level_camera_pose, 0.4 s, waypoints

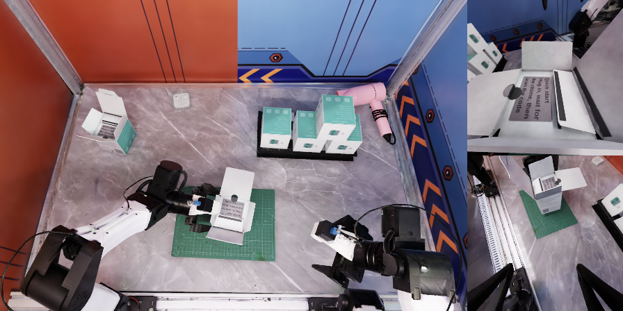R 201 740 126, -58 77 27, 43 0 91, 93. L -41 842 237, 92 37 -12, -19 17 -97, 81. Camera 950, -1 90 44, 100 1 0
R550685282442577527543500591093 L490710309592537488481517403081

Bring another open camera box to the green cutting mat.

R550685281442577527542500591094 L493710306592533480476511404075
